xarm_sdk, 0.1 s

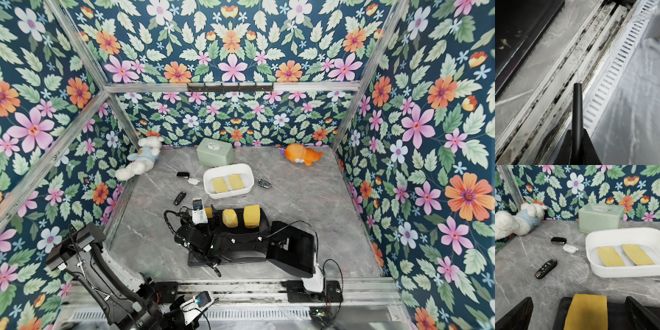R 258 127 161, 93 23 -28, 21 -97 -9, 89. L -58 85 92, 32 -57 -76, -87 -50 1, 9. Camera -112 -63 889, 63 0 -78, -1 -100 -1
right.set_servo_cartesian([257.7, 126.7, 161.4, -162.4, -72.9, -4.4])
right.set_gripper_position(811)
left.set_servo_cartesian([-58.4, 84.9, 92.0, 179.4, -40.9, -59.6])
left.set_gripper_position(84)

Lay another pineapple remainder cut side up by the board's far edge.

right.set_servo_cartesian([259.8, 117.0, 167.8, -188.5, -69.3, 35.8])
right.set_gripper_position(814)
left.set_servo_cartesian([-58.3, 85.0, 91.8, 179.4, -40.9, -59.6])
left.set_gripper_position(5)
